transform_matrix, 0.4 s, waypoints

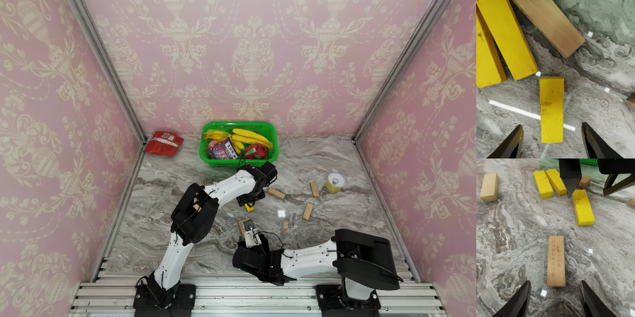R 189 25 52, 77 25 -58, 31 -95 0, 52. L 352 20 51, 25 9 -96, 38 -92 1, 59. Camera -109 58 897, 62 0 -78, 0 -100 0
right matrix: 0.552 0.314 0.773 0.189 0.184 -0.950 0.254 0.025 0.814 0.002 -0.581 0.052; gripper: 0.052
left matrix: 0.890 0.381 0.252 0.352 0.370 -0.925 0.092 0.020 0.268 0.012 -0.963 0.051; gripper: 0.059

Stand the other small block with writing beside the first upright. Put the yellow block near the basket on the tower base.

right matrix: 0.556 0.314 0.770 0.205 0.184 -0.949 0.255 0.031 0.811 0.000 -0.586 0.017; gripper: 0.054
left matrix: 0.896 0.365 0.253 0.355 0.352 -0.931 0.096 0.022 0.270 0.003 -0.963 0.014; gripper: 0.060
